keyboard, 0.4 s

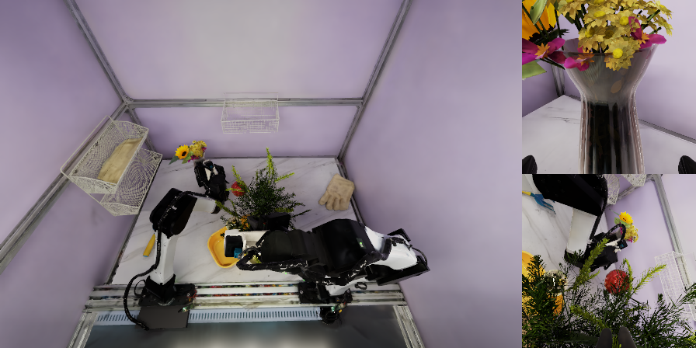R -21 443 219, -62 42 67, 14 -77 62, 4. L -274 741 643, -57 2 82, 82 4 57, 91. Camera 899, 0 77 64, 100 0 0

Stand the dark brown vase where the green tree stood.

R> x4
